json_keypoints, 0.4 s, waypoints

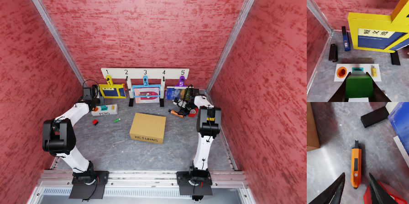R 454 -274 58, 22 45 -87, 90 -43 1, 49. L 483 335 153, 72 8 -69, 11 -99 -1, 34. Camera -125 -63 881, 63 0 -77, 1 -100 0
{"right": {"points": [428.0, -327.8, 161.6, 423.2, -259.0, 57.5, 485.4, -288.5, 57.9]}, "left": {"points": [396.4, 325.1, 235.6, 485.6, 308.5, 152.5, 479.7, 362.0, 153.0]}}

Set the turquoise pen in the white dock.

{"right": {"points": [434.2, -318.4, 142.5, 429.9, -250.4, 37.9, 491.9, -280.1, 38.7]}, "left": {"points": [398.1, 325.8, 225.0, 485.9, 326.4, 142.5, 483.6, 346.3, 142.7]}}
